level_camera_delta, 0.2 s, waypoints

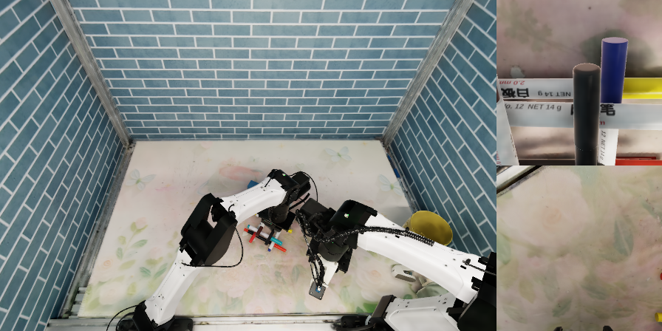R 207 742 263, 0 100 -1, -89 0 45, 24. L 94 832 413, -1 100 -1, 87 1 -50, 9. Camera 880, 1 77 63, 100 -1 0

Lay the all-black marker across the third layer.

R500500500500500500499 L500500500500500500493
